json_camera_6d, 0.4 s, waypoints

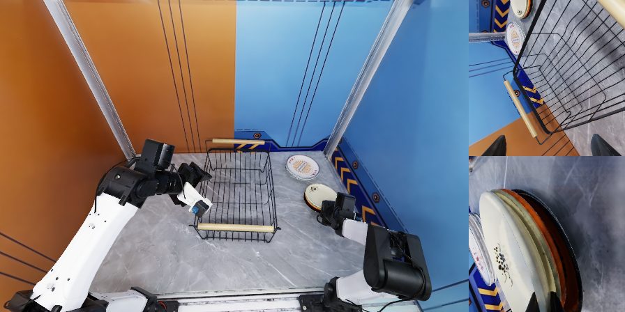R 405 235 899, 10 -1 99, -12 99 2, 7. L -101 91 619, 58 17 79, -54 81 22, 69. Camera 852, 1 -70 -71
{"right": {"position": [0.405, 0.235, 0.899], "rotation": [0.987, 0.121, -0.103, -0.119, 0.993, 0.020], "gripper": 0.007}, "left": {"position": [-0.101, 0.091, 0.619], "rotation": [0.602, 0.562, -0.567, -0.543, 0.809, 0.225], "gripper": 0.069}}

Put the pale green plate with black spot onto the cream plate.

{"right": {"position": [0.403, 0.239, 0.903], "rotation": [0.987, 0.116, -0.108, -0.111, 0.993, 0.046], "gripper": 0.003}, "left": {"position": [-0.101, 0.091, 0.619], "rotation": [0.603, 0.561, -0.567, -0.543, 0.810, 0.224], "gripper": 0.070}}
